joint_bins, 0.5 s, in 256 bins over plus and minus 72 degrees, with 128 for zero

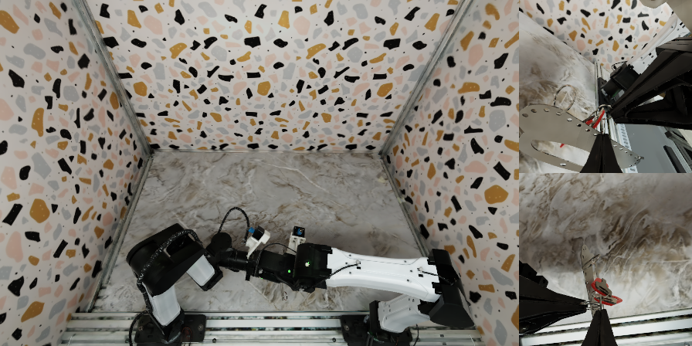R joints 77 87 72 -68 24 87, 131 -40 149, 42 2 -91, -17 -98 -10, 2. L joints -42 102 16 81 58 -37, 142 -10 125, -17 -99 -4, -75 10 65, 2. Camera -121 57 875, 64 -1 -76, 0 -100 2

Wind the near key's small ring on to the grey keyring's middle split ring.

128 128 128 129 129 128 0 129 129 130 126 131 149 0
